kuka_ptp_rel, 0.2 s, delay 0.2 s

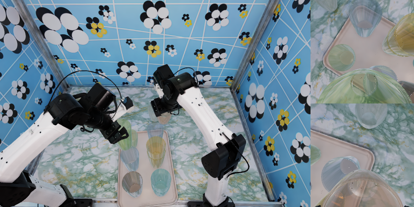R joints 32 104 118 -83 2 6, 342 -101 274, 32 16 -93, 43 -90 -1, 74. L joints -44 83 100 -78 3 6, 225 70 307, 30 -38 -88, -78 -63 0, 84. Camera -132 -79 889, 64 2 -77, 2 -100 -1

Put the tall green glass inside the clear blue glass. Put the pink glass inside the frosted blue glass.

R: PTP_REL {A1 1.51, A2 -1.64, A3 -7.05, A4 6.45, A5 0.17, A6 0.39}
R: GRIP(69.0)
L: PTP_REL {A1 -2.13, A2 -2.21, A3 -7.74, A4 5.82, A5 -0.53, A6 -0.57}
L: GRIP(80.0)
